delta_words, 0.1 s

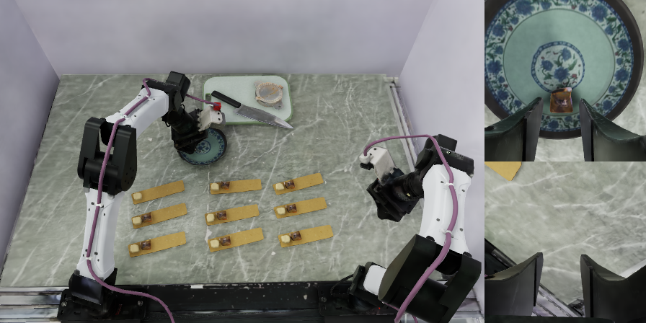R 366 826 377, -30 92 24, 65 1 76, 40. L -127 931 621, 44 90 5, 14 -2 -99, 40. Camera 955, 2 85 52, 100 -3 0

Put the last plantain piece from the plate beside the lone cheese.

R right 0 tipaway 0 close 1 L up 1 tipaway 0 close 6
